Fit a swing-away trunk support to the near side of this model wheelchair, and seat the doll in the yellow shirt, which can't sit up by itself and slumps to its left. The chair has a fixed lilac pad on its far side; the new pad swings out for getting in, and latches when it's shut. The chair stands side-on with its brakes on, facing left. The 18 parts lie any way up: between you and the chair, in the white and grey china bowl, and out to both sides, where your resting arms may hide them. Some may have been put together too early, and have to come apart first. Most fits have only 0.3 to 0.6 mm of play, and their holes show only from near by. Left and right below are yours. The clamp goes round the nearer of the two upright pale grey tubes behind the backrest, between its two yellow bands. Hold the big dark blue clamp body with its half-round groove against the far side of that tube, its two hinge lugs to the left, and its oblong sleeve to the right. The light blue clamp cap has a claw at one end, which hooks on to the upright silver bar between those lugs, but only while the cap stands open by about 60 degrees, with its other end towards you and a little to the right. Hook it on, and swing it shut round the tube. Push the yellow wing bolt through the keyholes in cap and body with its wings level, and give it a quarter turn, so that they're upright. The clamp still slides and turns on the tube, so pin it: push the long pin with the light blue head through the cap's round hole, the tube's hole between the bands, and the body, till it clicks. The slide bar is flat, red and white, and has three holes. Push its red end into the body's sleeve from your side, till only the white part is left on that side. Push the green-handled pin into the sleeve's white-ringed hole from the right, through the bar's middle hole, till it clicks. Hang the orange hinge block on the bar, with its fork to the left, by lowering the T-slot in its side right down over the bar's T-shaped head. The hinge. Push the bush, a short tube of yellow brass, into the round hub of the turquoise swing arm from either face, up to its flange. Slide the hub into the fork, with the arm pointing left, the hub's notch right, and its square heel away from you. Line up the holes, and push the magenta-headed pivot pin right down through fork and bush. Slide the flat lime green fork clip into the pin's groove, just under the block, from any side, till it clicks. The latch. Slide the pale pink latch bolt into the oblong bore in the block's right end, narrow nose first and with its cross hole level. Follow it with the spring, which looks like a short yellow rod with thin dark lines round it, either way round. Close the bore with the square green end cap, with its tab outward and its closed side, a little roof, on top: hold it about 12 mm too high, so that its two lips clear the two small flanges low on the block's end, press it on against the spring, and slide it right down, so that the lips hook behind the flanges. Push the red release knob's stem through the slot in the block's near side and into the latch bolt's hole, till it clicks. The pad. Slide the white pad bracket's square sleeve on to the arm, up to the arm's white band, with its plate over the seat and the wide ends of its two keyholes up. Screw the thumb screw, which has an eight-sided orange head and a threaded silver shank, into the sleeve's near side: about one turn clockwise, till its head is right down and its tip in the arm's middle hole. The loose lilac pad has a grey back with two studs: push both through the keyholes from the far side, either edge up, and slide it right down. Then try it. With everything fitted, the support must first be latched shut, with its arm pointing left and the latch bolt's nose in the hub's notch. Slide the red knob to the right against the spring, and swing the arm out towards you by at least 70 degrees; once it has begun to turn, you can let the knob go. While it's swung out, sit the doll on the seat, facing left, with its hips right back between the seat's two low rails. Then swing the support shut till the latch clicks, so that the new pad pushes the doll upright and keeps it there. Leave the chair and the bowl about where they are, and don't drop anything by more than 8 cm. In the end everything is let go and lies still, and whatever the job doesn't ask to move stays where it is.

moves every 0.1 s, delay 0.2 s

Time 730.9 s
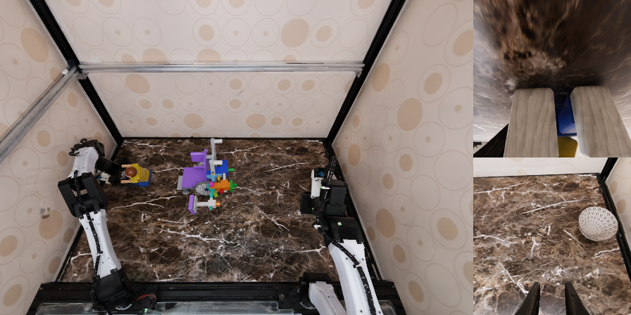C551 R566670353502566575600501497027 L382715401549586514486492599082

L503507502500501503500
L504508501499501503500
L503507501499501503500
L501505500
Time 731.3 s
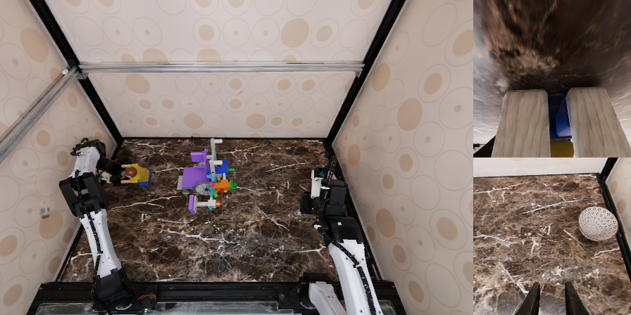C551 R566670353502566575600501497027 L382716401549586514486491599082

L500505500
L500504500
L500505499
L500504499
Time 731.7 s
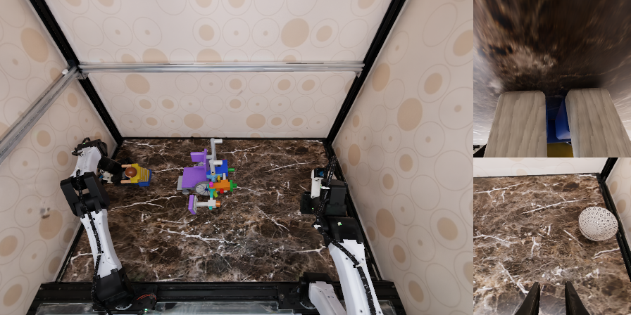C551 R566670353502566575600501497027 L383717402548586514487491599082

L500503499
hold
hold
hold
